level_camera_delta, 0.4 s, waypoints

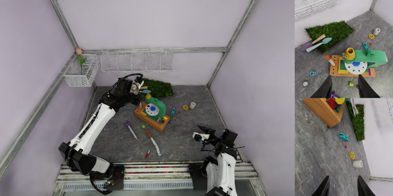R 337 759 341, -47 43 77, 24 -78 57, 42. L -49 560 470, 44 64 63, 83 -1 -56, 40. Camera 888, 0 78 63, 100 0 0

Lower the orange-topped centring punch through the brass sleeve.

R500500500500500500501 L470548543539504475499
